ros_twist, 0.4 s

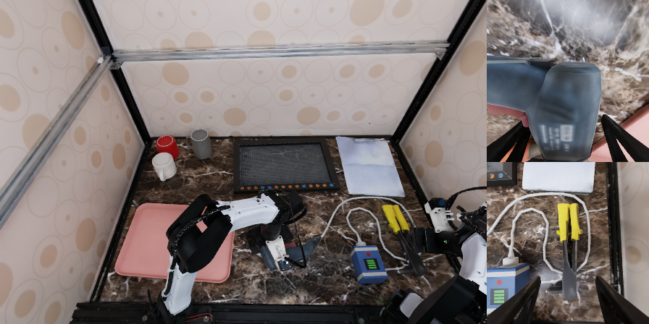R 202 -426 116, 49 1 -87, -1 -100 -2, 80. L 215 35 34, -2 4 -100, -39 92 4, 94. Camera -143 84 877, 65 3 -76, 2 -100 -3

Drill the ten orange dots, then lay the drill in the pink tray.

right_twist: {linear: {x: 0.000, y: 0.000, z: 0.000}, angular: {x: 0.00, y: 0.00, z: 0.00}}
right_gripper: {position: 0.079}
left_twist: {linear: {x: 0.000, y: -0.002, z: -0.003}, angular: {x: -0.01, y: -0.01, z: 0.00}}
left_gripper: {position: 0.090}
